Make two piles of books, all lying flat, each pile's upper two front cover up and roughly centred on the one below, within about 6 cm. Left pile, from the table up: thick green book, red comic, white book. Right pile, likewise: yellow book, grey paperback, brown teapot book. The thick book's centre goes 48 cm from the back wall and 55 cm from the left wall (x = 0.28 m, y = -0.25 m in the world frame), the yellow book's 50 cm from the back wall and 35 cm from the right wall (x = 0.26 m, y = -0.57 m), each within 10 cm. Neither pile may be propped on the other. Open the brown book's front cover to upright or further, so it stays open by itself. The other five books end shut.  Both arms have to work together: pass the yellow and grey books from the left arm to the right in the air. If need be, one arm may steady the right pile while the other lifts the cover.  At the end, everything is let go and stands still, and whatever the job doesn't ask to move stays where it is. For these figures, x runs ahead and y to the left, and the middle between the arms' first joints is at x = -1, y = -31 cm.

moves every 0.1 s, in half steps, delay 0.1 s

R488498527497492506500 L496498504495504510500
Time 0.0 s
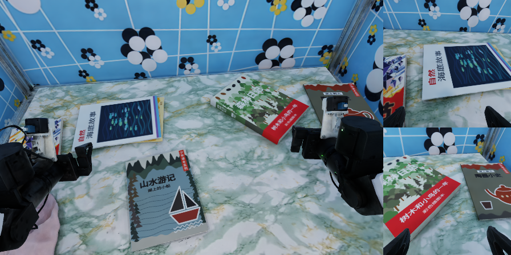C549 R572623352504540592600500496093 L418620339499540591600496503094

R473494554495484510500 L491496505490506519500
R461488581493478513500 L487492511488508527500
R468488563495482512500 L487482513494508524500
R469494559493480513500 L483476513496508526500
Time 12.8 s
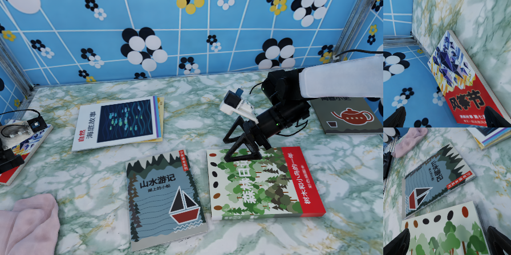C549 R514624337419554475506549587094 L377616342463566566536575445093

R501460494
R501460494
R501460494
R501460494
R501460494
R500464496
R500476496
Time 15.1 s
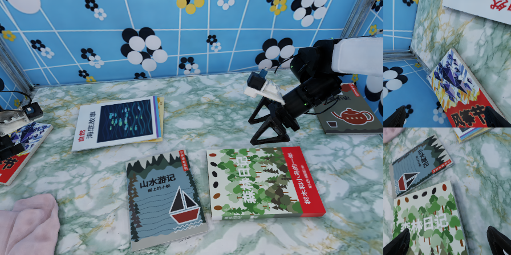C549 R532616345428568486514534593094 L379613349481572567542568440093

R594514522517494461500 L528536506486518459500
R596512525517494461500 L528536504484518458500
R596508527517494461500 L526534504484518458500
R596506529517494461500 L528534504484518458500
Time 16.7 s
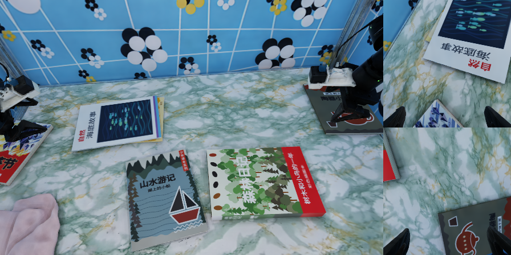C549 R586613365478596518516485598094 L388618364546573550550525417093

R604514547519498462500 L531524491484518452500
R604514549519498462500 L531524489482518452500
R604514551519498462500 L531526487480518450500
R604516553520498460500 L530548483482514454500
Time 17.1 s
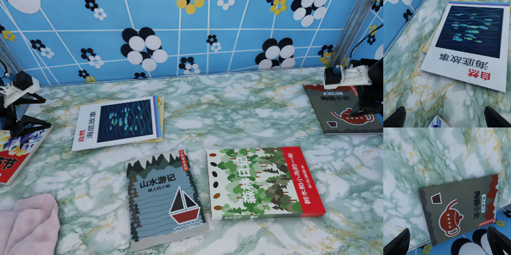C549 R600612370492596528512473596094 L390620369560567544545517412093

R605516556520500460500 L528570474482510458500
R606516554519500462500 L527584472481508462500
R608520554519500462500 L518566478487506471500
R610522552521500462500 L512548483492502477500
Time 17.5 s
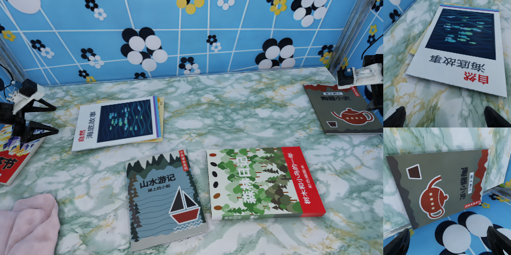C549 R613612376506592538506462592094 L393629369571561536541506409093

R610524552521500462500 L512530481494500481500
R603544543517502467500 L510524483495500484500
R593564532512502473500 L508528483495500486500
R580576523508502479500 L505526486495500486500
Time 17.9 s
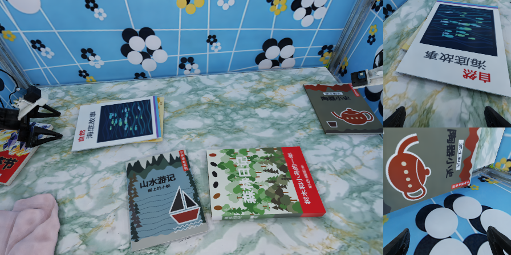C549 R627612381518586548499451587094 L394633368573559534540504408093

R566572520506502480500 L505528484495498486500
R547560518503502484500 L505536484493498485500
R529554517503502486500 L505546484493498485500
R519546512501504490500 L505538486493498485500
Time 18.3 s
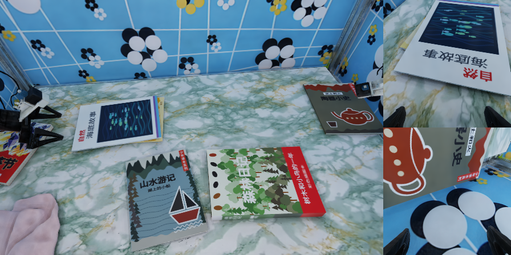C549 R635619383522583550496449586094 L394634368573559535540505408093

R516550505499504492500 L505544484493498485500
R516552505499506494500 L508546483491498485500
R514556503499506494500 L508548481491498485500
R514552501497506494500 L508542481491498485500
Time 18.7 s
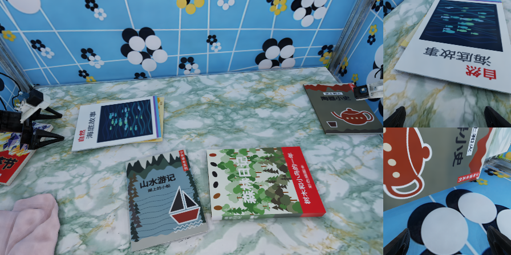C549 R635622384523582552494448585094 L394636369572559535540506408093

R514544501497506494500 L508544479489498485500
R514536503499506494500 L506544478489498487500
R514534503499504494500 L506548476487500487500
R512536501496504496500 L506550474485500487500
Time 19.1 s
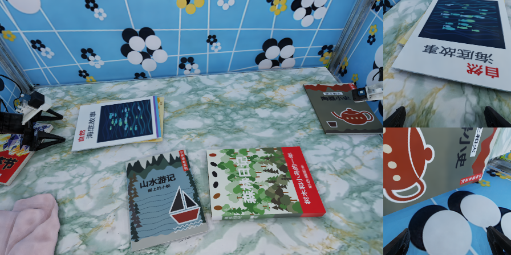C549 R636623384523582552494447585094 L394638368572559535540506408093

R512536499496506496500 L506546474487500487500
R512536499496506496500 L504538476487500489500
R512536499496506496500 L504538476489500489500
R512536499496506496500 L504538476489500489500
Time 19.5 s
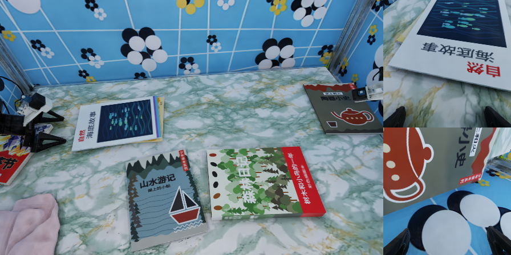C549 R636623384523582552494447585094 L394639368573559535540505408093

R512536499496506496500 L506538476489500489500
R512536499496506496500 L504538476489500491500
R512536499496506496500 L506538476489500491500
R512536499496506496500 L504538476489500489500
R510534499496504496500 L504538476489500489500
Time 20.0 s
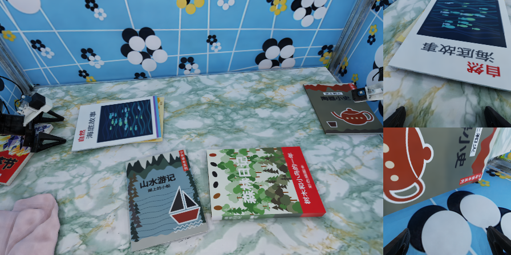C549 R636624384524582552494447585094 L394639368573559535540505408093

R506522499 L504538476489500491500
R504506500 L504538476489500491500
R504496502 L504538476489500489500
R502494504 L504538476489500489500
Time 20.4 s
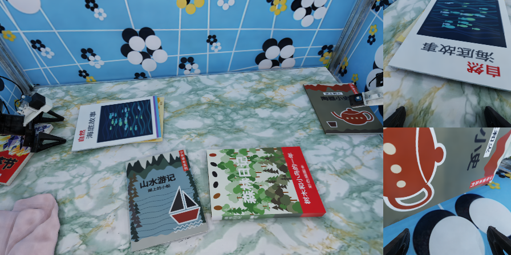C549 R637628384525583550495449586094 L394639368573559535540505408093

R502496502 L504538476489500489500
L506538476489500489500
L504538476489500491500
L504538476489500491500
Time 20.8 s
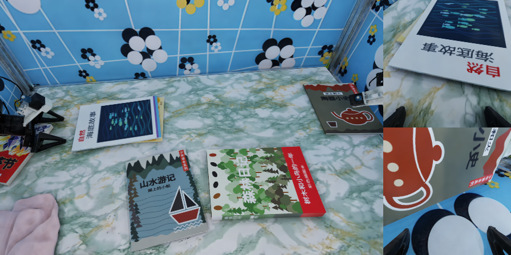C549 R637628384525582551495449586094 L394639368574558535540505409093

L504538476489500493500
L506538476489500493500
L504538476489500493500
L504538478488500495500
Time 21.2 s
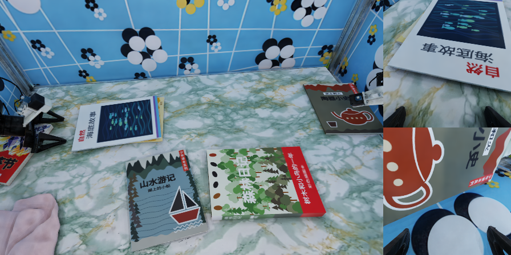C549 R637628384526582551495449586094 L394639368574557535541504409093

L504536478488500495500
L502538478488500495500
L514536483488500495500
L525536488488502497500
L535536493488502497500
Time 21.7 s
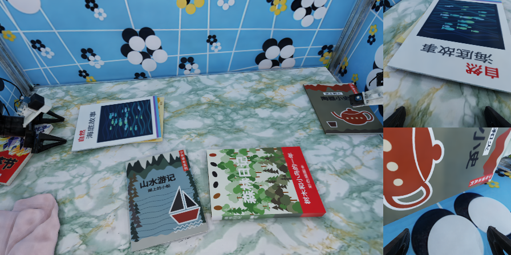C549 R637628384526582551495449586094 L394639368575556536541504409093

L537538495486500499500
L546538498486502501500
L550538500486502501500
L550536500486504503500
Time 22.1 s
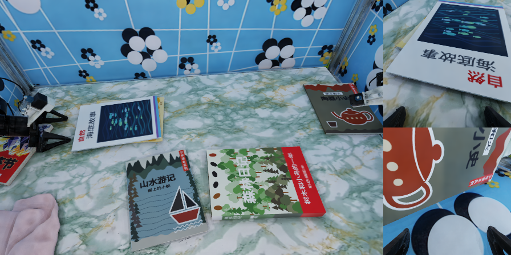C549 R637628384526582551495449586094 L397639370576554537542503409093

L548536502488504503500
L546534504490504505500
L550534504490504505500
L557536487486504505500
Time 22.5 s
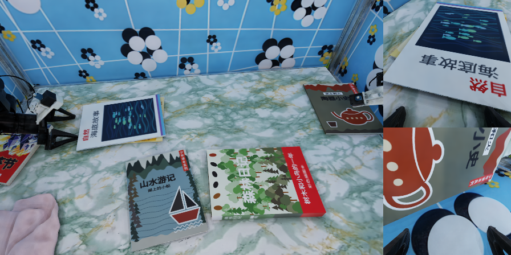C549 R637628384526582551495449586094 L403639372577553536542501409093

L565540470484502505500
L572538458484502505500
L574536458483500507500
L576538461483500507500
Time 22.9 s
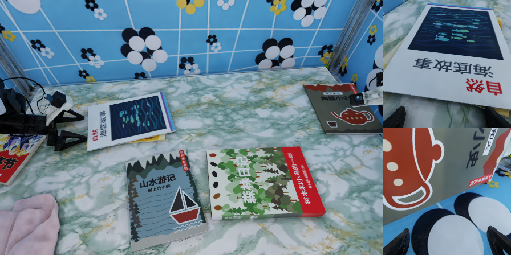C549 R637628384526582551495449586094 L410639370577553535541501409093

L582536463486500505500
L581536465486498503500
L581536467486498503500
L581534469486496503500
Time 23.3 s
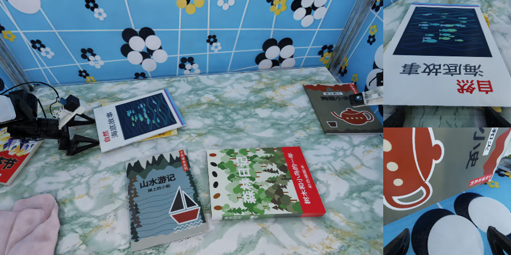C549 R637628384526582551495449586094 L421639366576554535541501409093

L581534469486494503500
L583534471486494503500
L583534473486492503500
R500506500 L581534475486490503500
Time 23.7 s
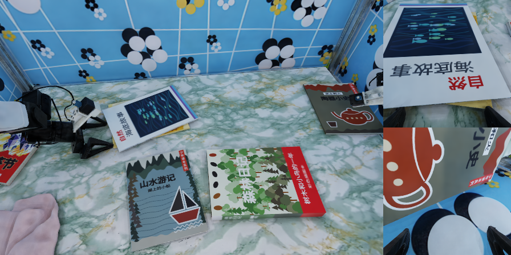C549 R637628384526582551495449586094 L431639363576554536543501410093

R500512500 L579534475486488503500
R500520500 L578534477486484505500
R500528498 L576534477486482503500
R500534498 L576534477484478503500
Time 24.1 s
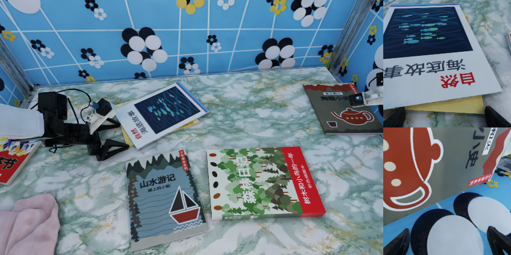C549 R637628384526582552494448585093 L444639362574554541548501412093

R500538498 L576534479484474503500
R492536497 L576536479484472503500
R484530497 L576536481484470503500
R478524496 L574536482484468503500
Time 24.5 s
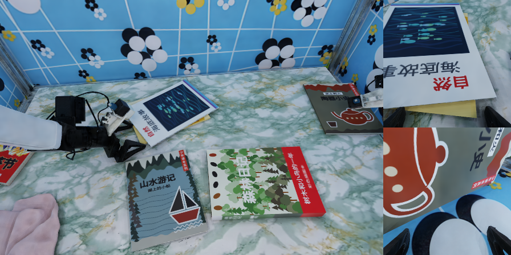C549 R637631384526581552494448585093 L454639362569555547555501417093

R476516496 L570538482484468503500
R470512499 L568540484484468503500
R466504501 L564540486484468505500
R458504498 L563540488484468505500
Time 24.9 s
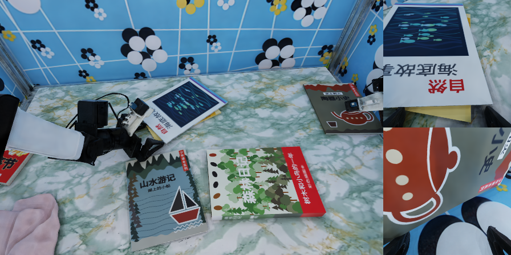C549 R637633383529581551494449586093 L465639363562555555566501425093

R450504496497500506500 L561542489484468505500
R444502495497498508500 L559542493484468503500
R442504495497498510500 L554542501486468503500
R452506494497498510500 L534542499488476503500
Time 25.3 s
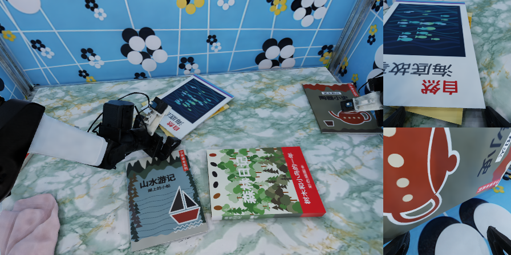C549 R634632383531580551494448585093 L476639364554557563575501434093

R454506494497498510500 L532544501488478503500
R457506492497498510500 L528544499488478503500
R455506492497498510500 L532544501488480503500
R455508492495498510500 L523544492488486503500
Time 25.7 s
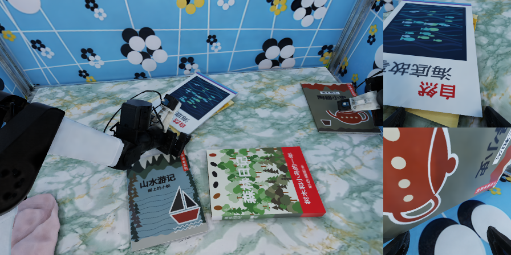C549 R632632383531580551494448585093 L482639367546557568582502443093

R455508492495496510500 L517546489486488503500
R459508492495498510500 L513546489486490503500
R459508490495498512500 L517546491488490503500
R459508490495498512500 L519546490488492505500
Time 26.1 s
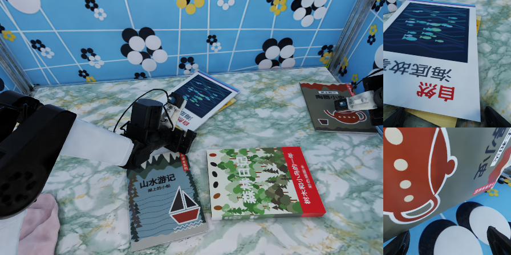C549 R630631383532580551494448585093 L485639369542557571585502448093

R459510488495496512500 L519546488488492505500
R459508488495496510500 L519546488488494505500
R461510490495496510500 L517546485486494503500
R463510491495496510500 L512546483486498503500
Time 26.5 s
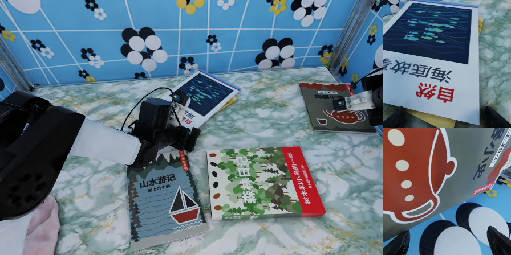C549 R629631383531580551494448585093 L487639370538557573588502452093

R467510491495496510500 L508546481488500503500
R467510491495496510500 L506546478488502503500
R467510491495496510500 L506546478488502503500
R467510491495496510500 L506546478488502503500
R467510491495496510500 L506546478488502503500
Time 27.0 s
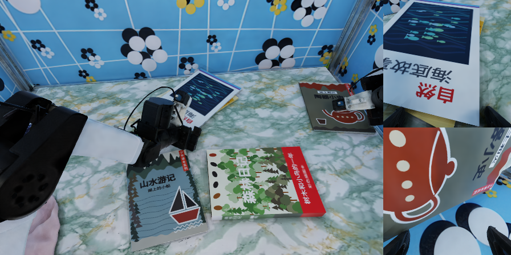C549 R628631383531580551494448585093 L488639371537557573588502453093

R469510491495496510500 L506546478488502503500
R477510492495498510500 L506546478488502503500
R487512493495498508500 L506546478488502503500
R491512493495498506500 L506546478488502503500
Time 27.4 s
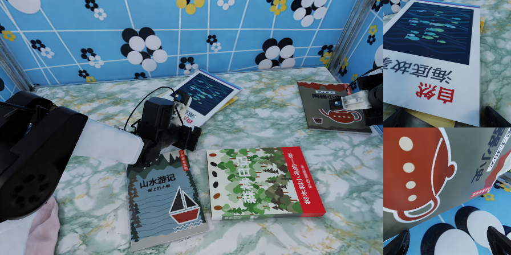C549 R625631383530581551495448585093 L488639371537557573589502454093

R491512493495498506500 L504546478488504503500
R493512493495498506500 L504546478488504503500
R493512493495498506500 L504546478488504503500
R491512493495498506500 L504546478488504503500
R491512493495498506500 L504546478488504503500
R493512493495498506500 L506546478488504503500
R493512493495498506500 L504546478488504505500
R493512493495498506500 L504546478488504505500
R493512493495498506500 L504546478488504503500
R491512493495498506500 L504546478488504503500
R493512493495498506500 L504546478488504505500
R492510495497498506500 L504546478488504505500
R492510495 L504546478488504503500
R492510495 L504546478488504503500
R495510493 L504546476488504505500
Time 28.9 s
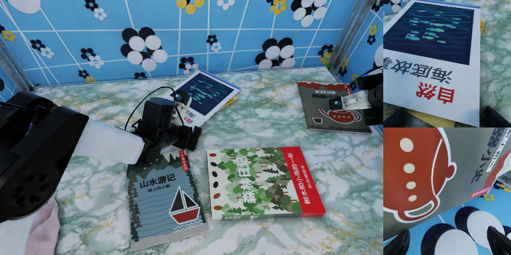C549 R625631383529581551495448585093 L488639371537557574589502454093

R495512493496498504500 L504546476488504505500
R483522488493498507500 L495520484494502501500
R473536484489496513500 L485494491498500500500
R459534484489496511500 L483466488
R445532483491496511500 L483438486
R445532483491496511500 L487432487
R441532483491496509500 L485434509502504496500
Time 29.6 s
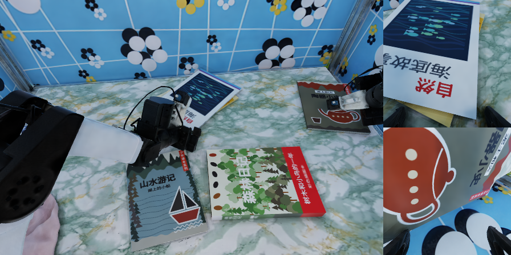C549 R621631383527581552495448585093 L487638369537560571589501454093

R447532481490500505500 L480444526505506492500
R446532479490502505500 L474454540505508490500
R441532481490502503500 L471452552507510489500
R462532481490502503500 L475456552507512489500
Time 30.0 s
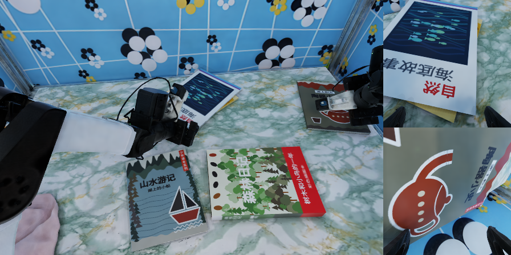C549 R613631383524582552494447585093 L485634371540561569587497452093

R482532480490504503500 L480470548503514488500
R515508485494506499500 L480484540501516490500
R535484491498508496500 L479492538499516492500
R537456491497506494500 L479490538499516492500
